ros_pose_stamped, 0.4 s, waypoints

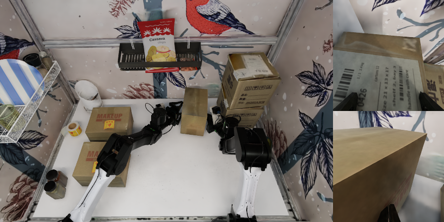R 529 -279 100, 90 40 -16, 41 -91 4, 0. L 569 -137 119, 71 -70 -10, 12 -1 99, 76. Camera -116 -43 909, 65 -2 -76, -4 -100 -1
right_pose: {position: {x: 0.5288, y: -0.2794, z: 0.1000}, orientation: {x: -0.742, y: -0.173, z: -0.636, w: 0.120}}
right_gripper: {position: 0.0000}
left_pose: {position: {x: 0.5694, y: -0.1369, z: 0.1194}, orientation: {x: 0.672, y: 0.313, z: 0.235, w: 0.629}}
left_gripper: {position: 0.0758}

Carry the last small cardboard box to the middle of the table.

right_pose: {position: {x: 0.4584, y: -0.2214, z: 0.1443}, orientation: {x: -0.714, y: -0.293, z: -0.596, w: 0.223}}
left_pose: {position: {x: 0.4674, y: -0.1414, z: 0.1717}, orientation: {x: 0.650, y: 0.313, z: 0.239, w: 0.649}}
left_gripper: {position: 0.0762}
